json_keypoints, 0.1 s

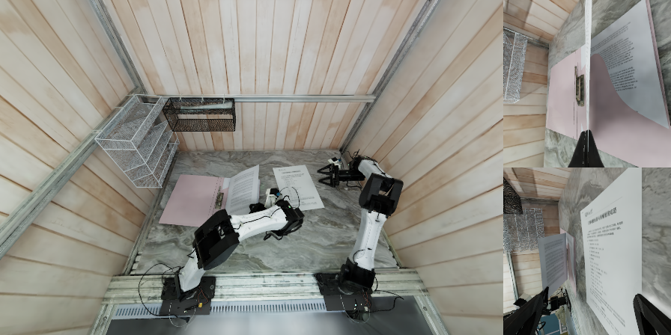R 472 -324 81, 25 89 -37, -2 -38 -92, 90. L 276 52 135, 69 52 -50, -6 -65 -76, 0. Camera -50 62 802, 63 -1 -77, -2 -100 0
{"right": {"points": [441.9, -430.8, 125.2, 472.8, -302.6, 131.4, 470.8, -344.4, 29.7]}, "left": {"points": [193.8, -10.5, 195.2, 275.7, 45.7, 127.2, 277.0, 58.9, 142.6]}}

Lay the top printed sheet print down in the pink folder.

{"right": {"points": [434.6, -430.9, 116.7, 468.6, -303.9, 129.9, 458.2, -338.4, 25.4]}, "left": {"points": [193.0, -7.9, 192.0, 275.7, 53.1, 129.1, 276.9, 64.7, 145.3]}}
